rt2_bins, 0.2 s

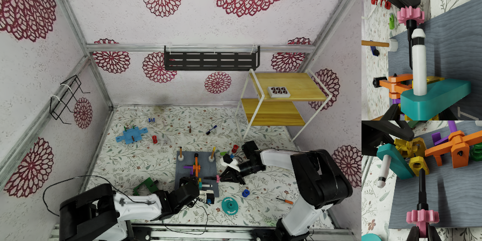R 231 -107 56, -18 83 -53, 94 -1 -34, 12. L 202 25 70, 65 -45 -61, -66 6 -75, 39. Camera -74 76 833, 65 2 -76, 2 -100 -1

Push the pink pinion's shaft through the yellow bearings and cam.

0 128 128 128 128 129 128 255 128 128 128 128 129 128 255
